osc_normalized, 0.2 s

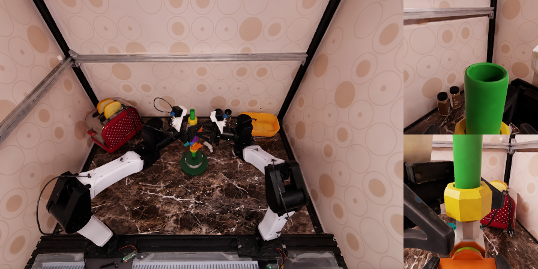R 391 -55 288, 19 98 2, 98 -19 0, 46. L 400 -26 329, 67 -74 -2, -74 -67 0, 66. Camera -131 -52 878, 64 -1 -77, -1 -100 1

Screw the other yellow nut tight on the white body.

[0.000, 0.000, 0.000, 0.000, 0.000, 0.000, 0.23, -0.005, 0.003, 0.016, 0.000, -0.005, -0.005, -0.49]
